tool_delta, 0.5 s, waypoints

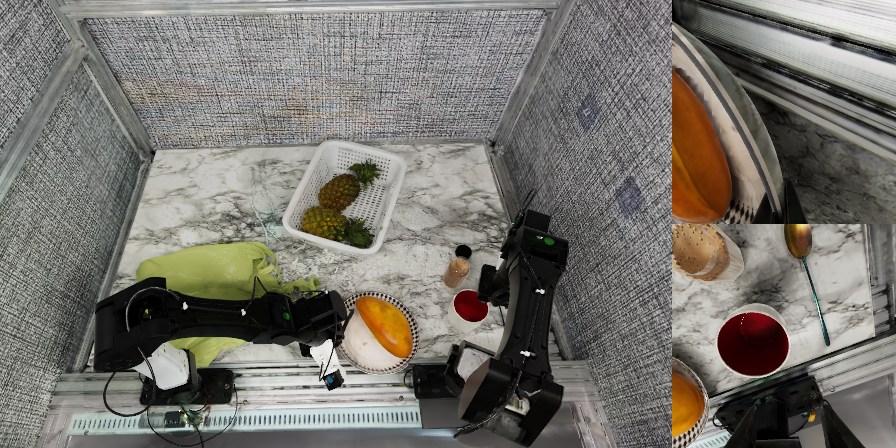R 331 791 320, 8 100 3, 94 -7 -33, 44. L -8 907 273, 45 89 9, -85 46 -27, 6. Camera 961, -1 84 55, 100 1 0

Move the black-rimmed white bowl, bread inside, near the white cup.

R500499501501500500501 L457451531521499509494
